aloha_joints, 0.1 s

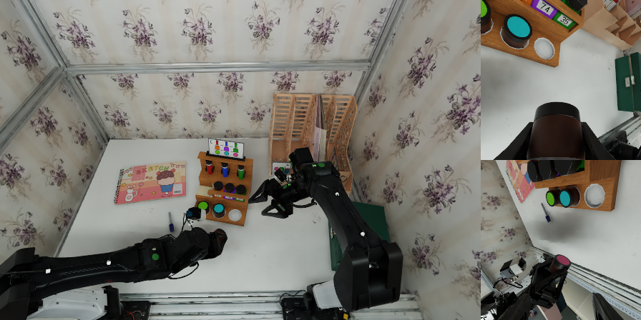R joints 8 83 73 -69 -47 30, 247 -136 213, 2 75 -66, -26 -63 -73, 58. L joints -69 75 42 -11 -19 -66, 180 -8 130, 56 -52 -65, -9 -82 57, 44. Camera -127 -76 873, 65 -1 -76, -2 -100 0
[-1.198, 1.301, 0.737, -0.199, -0.324, -1.155, 0.49, 0.145, 1.449, 1.271, -1.206, -0.829, 0.522, 0.65]

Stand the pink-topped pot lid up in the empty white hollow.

[-1.241, 1.388, 0.655, 0.419, -0.512, -0.943, 0.00, 0.180, 1.444, 1.209, -1.177, -0.890, 0.542, 0.66]
